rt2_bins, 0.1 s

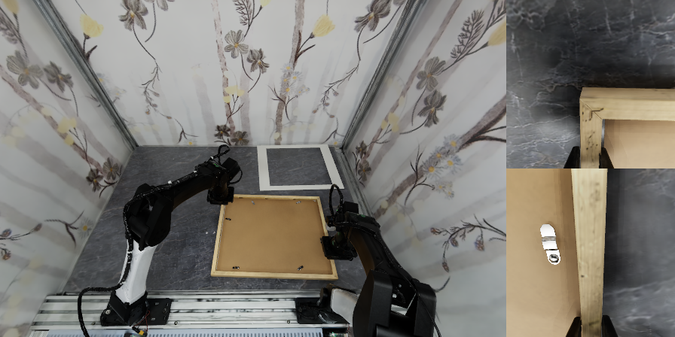R 160 -351 39, -5 0 -100, -3 -100 0, 13. L 384 63 30, 9 1 -100, -3 -100 -2, 13. Camera -60 -60 803, 64 -1 -77, -1 -100 1

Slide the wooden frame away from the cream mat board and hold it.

0 129 138 128 127 128 130 255 126 140 128 127 128 130 255
